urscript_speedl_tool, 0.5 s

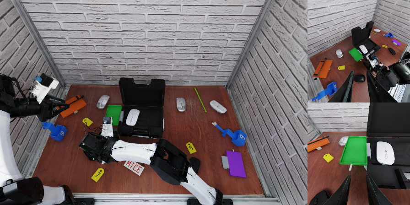R -199 761 437, -2 48 88, 100 2 1, 35. L -330 509 403, 60 57 57, 72 -7 -69, 32. Camera 881, 1 77 63, 100 -2 0

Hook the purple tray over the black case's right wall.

speedl(in_tool([-0.016, 0.100, -0.025, -0.15, -0.14, 0.25]), a=5) # right
rq_move(47) # right
speedl(in_tool([0.081, 0.080, 0.080, -0.08, -0.23, -0.11]), a=5) # left
rq_move(169) # left
